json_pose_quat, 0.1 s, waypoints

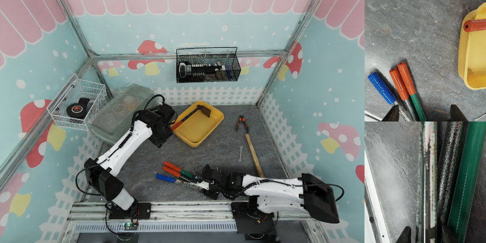R 94 -63 43, 14 45 -88, 96 -29 1, 30. L 283 138 222, 24 -5 -97, 72 -67 21, 53. Camera -122 42 882, 62 0 -78, -1 -100 0
{"right": {"position": [0.094, -0.063, 0.043], "rotation": [0.142, -0.778, -0.580, -0.198], "gripper": 0.030}, "left": {"position": [0.283, 0.138, 0.222], "rotation": [0.072, 0.907, 0.402, 0.101], "gripper": 0.053}}

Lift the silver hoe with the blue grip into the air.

{"right": {"rotation": [0.144, -0.781, -0.575, -0.195], "gripper": 0.000}, "left": {"position": [0.283, 0.137, 0.221], "rotation": [0.071, 0.907, 0.402, 0.103]}}
